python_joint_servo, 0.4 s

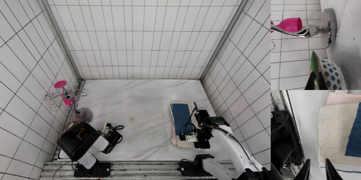R joints 3 57 42 -79 0 -81, 113 -297 101, -7 1 -100, 99 -10 -7, 27. L joints -37 92 10 3 -84 12, 211 353 67, 62 78 -11, -8 -8 -99, 6. Camera -126 63 879, 65 -1 -76, -1 -100 0
right.servo_j([0.051, 1.002, 0.739, -1.376, -0.002, -1.413])
right.gripper.move(0.027)
left.servo_j([-0.652, 1.597, 0.167, 0.050, -1.468, 0.208])
left.gripper.move(0.006)

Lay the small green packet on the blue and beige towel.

right.servo_j([0.128, 1.011, 0.844, -1.390, -0.036, -1.393])
right.gripper.move(0.028)
left.servo_j([-0.659, 1.445, 0.192, -0.107, -1.468, 0.228])
left.gripper.move(0.000)
